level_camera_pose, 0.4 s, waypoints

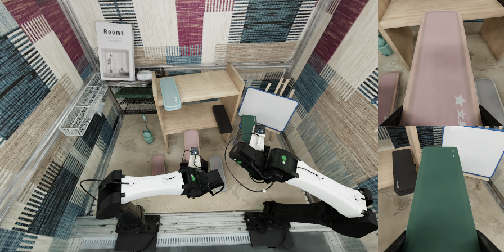R 243 569 365, 18 48 86, 98 0 -21, 69. L 3 682 347, -7 50 86, 100 4 6, 74. Camera 897, -2 77 64, 100 2 0
R561642341518548586598500479069 L501670337493550586600504506074

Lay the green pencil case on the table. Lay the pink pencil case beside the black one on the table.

R581678338552548571581500441027 L489692329497552585600501503033
